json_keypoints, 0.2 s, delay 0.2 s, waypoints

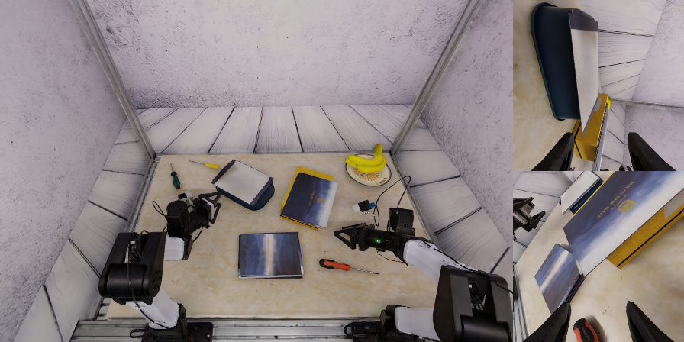R 284 -215 97, 45 75 -47, 51 -66 -56, 55. L 399 212 125, 81 -54 -22, 18 -12 98, 49. Camera -130 58 880, 66 1 -75, 0 -100 -2
{"right": {"points": [229.2, -305.3, 154.4, 264.7, -190.2, 118.3, 302.7, -239.3, 76.6]}, "left": {"points": [301.3, 277.5, 151.7, 404.8, 208.1, 159.2, 392.2, 216.6, 91.6]}}

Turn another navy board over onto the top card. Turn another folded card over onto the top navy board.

{"right": {"points": [277.0, -330.2, 140.7, 328.0, -216.2, 156.1, 348.3, -241.2, 87.6]}, "left": {"points": [303.9, 275.7, 154.1, 407.3, 207.4, 170.2, 399.2, 214.7, 101.0]}}
